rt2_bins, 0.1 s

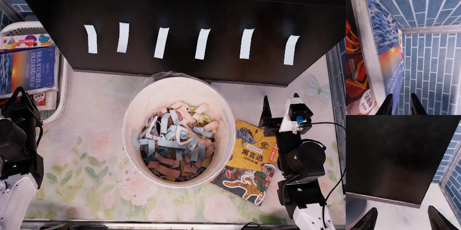R 377 -275 236, 99 4 -12, 5 -99 10, 69. L 404 426 181, 92 29 -27, 27 3 96, 23. Camera 154 -1 938, 25 1 -97, 1 -100 0

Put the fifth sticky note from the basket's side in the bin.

0 130 135 146 129 130 128 97 127 128 128 128 128 128 186
